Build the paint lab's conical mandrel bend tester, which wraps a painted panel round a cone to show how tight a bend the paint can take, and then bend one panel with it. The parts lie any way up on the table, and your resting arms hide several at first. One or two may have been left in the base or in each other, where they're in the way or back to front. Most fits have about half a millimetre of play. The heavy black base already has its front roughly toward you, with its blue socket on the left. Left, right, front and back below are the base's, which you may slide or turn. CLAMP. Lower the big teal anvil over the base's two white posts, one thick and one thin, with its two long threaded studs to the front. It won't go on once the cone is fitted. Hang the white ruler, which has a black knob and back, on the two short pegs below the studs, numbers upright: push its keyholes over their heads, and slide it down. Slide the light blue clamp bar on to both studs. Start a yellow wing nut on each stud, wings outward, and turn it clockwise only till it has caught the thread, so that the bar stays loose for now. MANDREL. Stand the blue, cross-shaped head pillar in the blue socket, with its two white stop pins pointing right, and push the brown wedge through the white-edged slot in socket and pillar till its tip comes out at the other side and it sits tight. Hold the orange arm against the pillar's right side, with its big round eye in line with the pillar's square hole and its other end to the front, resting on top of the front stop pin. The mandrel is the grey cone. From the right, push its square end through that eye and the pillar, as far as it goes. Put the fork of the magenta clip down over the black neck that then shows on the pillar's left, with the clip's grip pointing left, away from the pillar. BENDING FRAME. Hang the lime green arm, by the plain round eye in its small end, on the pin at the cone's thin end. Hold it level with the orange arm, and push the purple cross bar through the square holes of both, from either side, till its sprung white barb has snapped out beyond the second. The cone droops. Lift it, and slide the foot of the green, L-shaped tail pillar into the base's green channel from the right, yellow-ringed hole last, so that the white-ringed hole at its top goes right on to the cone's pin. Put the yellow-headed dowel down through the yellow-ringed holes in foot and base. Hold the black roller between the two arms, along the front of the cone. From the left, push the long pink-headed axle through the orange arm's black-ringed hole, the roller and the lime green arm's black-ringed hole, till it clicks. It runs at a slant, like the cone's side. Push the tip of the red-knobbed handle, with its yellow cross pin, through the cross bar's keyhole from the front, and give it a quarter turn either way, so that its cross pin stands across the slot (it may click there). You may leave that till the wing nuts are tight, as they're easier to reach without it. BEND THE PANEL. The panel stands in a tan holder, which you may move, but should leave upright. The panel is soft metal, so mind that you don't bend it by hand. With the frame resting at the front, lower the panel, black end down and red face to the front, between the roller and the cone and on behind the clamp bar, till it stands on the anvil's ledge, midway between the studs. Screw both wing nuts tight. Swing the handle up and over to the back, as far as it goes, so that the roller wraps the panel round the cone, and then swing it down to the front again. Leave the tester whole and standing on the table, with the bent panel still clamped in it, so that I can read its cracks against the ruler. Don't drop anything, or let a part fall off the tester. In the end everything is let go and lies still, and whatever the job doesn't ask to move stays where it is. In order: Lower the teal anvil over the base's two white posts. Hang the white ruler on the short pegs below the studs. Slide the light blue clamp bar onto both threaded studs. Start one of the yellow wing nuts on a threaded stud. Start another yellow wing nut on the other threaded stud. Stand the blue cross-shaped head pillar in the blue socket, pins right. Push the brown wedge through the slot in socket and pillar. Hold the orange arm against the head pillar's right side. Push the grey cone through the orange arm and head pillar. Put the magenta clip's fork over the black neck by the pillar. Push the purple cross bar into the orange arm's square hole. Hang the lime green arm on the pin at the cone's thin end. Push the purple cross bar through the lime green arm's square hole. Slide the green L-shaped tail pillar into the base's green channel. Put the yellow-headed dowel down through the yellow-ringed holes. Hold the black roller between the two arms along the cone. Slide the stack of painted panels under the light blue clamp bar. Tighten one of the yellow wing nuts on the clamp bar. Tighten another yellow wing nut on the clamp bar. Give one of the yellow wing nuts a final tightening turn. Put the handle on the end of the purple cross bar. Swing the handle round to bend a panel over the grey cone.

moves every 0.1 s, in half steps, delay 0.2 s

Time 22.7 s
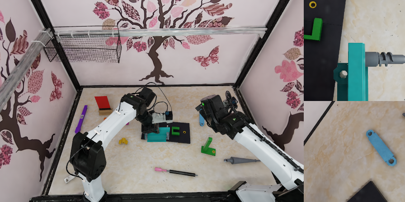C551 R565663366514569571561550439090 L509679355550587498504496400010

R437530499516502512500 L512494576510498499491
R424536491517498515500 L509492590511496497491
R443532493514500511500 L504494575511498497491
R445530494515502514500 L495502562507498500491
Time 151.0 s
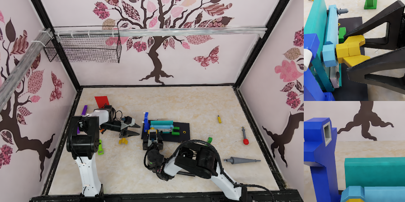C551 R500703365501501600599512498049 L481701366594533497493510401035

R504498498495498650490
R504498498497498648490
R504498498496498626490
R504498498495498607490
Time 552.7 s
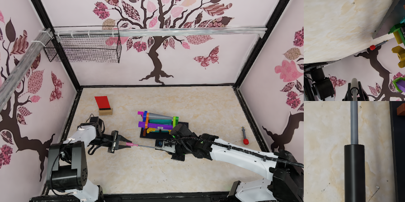C551 R519695337454583533518473594015 L470698344588548503515466593016

R563506485498498492490 L467506512500498507490
R554504484497496493490 L470506510500498507490
R536504482498496496490 L479506508498500508490
R531506484 L480506506496500507490
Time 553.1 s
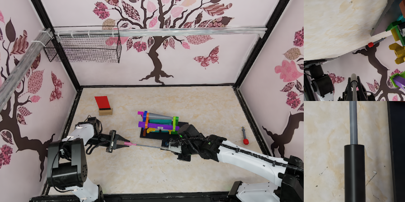C551 R526695336455583534519472594015 L468698344588547504514465593016

R528504484 L481506507496500507490
R530504485 L480506506496498507490
R525504485496498500490 L482506506496498507490
R524502487 L482506503494498506490
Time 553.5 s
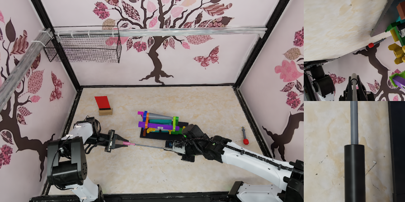C551 R530695336455583534518472594015 L466697345588547504514465593016

R523500489497500501490 L483506501494498506490
R526496492 L484506500494498506490
R520498494 L488504497494500506490
R515500495 L490504496494500506490
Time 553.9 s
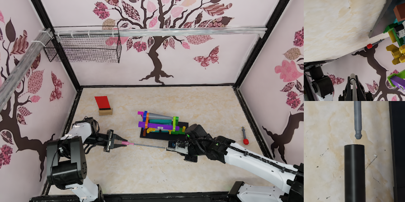C551 R533695335455583533518472594015 L465697345588547505513465593016

R511504493 L490504496494500506490
R510504492 L489506498494500506490
R510504492 L489504498494500506490
R511504493 L491504499494500506490
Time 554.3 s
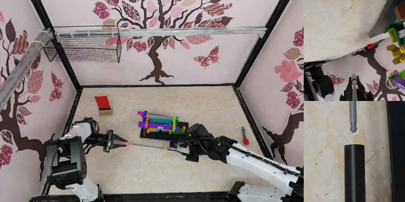C551 R534695335455583533519472594015 L464697345588547505513465593016

R509502494 L491504499495500504490
R505500496 L493504500
L496504500
L498504499
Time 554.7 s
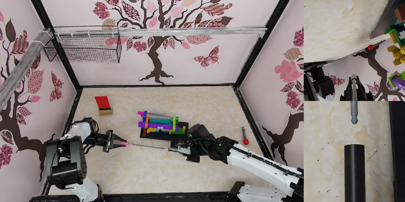C551 R535695335455583533518473594015 L464697345587549505514466593016

hold
hold
hold
hold
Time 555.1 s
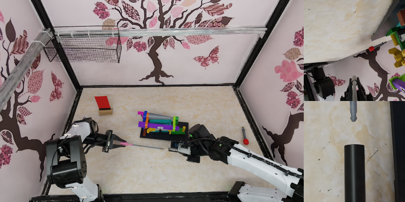C551 R535695334455583532518473595015 L463698344587549504514467593016

R488482512495494492490 L484496514513504501490
R478466521489488487490 L469492528528508503490
R465444542488488486490 L454488540535510505490
R462434552491488488490 L451486543536510506490
R470442545491490488490 L455486538531510503490
R472452542489490487490 L455488538522506502490
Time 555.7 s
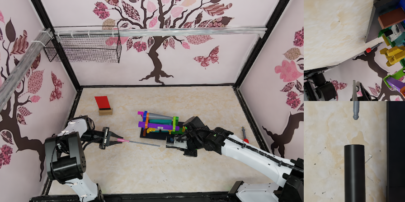C551 R532691338458586528514476596015 L459697349586550508516459590016

R473458544487492487490 L454488540516504500490
R470456550487492487490 L451488543512500500490
R469462554489492491490 L450486544508498495490
R468468556491492492490 L450486544502494492490
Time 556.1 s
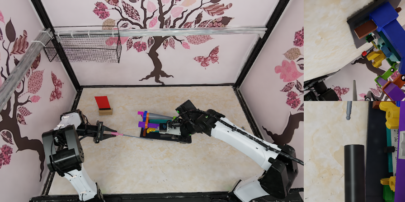C551 R524680349461589524508478597015 L449695359586550514518446582016

R470474557491494492490 L450486547501492491490
R478486540493494493490 L469488532499494490490
R478508543491494492490 L472484530498492487490
R482526545489494491490 L472480530496490484490
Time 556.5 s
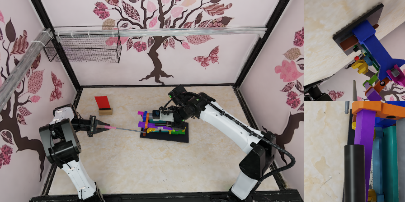C551 R518673360462590521505479598015 L439694368585549518515444581016

R476532558491496492490 L469478535494488482490
R481532547493498493490 L475480529496488484490
R488526530495498497490 L502470520495492485490
R493516519 L520464512496496488490
